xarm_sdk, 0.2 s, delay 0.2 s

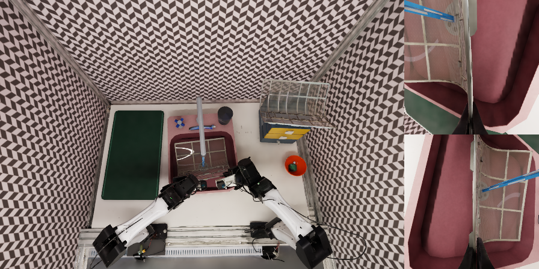R 257 -86 125, 30 58 -76, 86 18 48, 1. L 227 118 109, 44 -5 -89, -89 -14 -43, 1. Camera 89 27 1150, 35 0 -94, -1 -100 0
right.set_servo_cartesian([257.2, -86.1, 124.9, 147.6, -26.2, 117.7])
right.set_gripper_position(9)
left.set_servo_cartesian([226.9, 118.3, 109.3, -154.1, -6.2, -84.2])
left.set_gripper_position(8)

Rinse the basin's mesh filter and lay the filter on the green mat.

right.set_servo_cartesian([234.3, -108.0, 183.3, 148.0, -25.9, 116.3])
right.set_gripper_position(0)
left.set_servo_cartesian([210.6, 98.8, 169.6, -154.2, -6.5, -84.9])
left.set_gripper_position(0)
